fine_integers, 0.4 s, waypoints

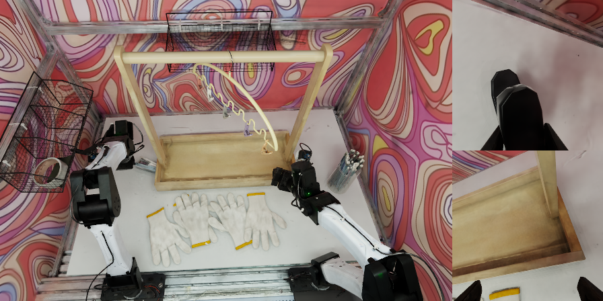R 326 -227 137, 77 9 -64, -13 -95 -30, 93. L 452 410 66, 27 44 -86, 93 13 35, 36. Camera -128 2 987, 55 -2 -83, -4 -100 -1
32596,-22706,13709,-26374,3668,-12134,9280,45180,40957,6584,-18602,-23035,-8138,3609

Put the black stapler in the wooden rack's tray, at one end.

32601,-22708,13721,-26371,3671,-12141,9280,42185,36319,11077,-22142,-21378,-9560,0
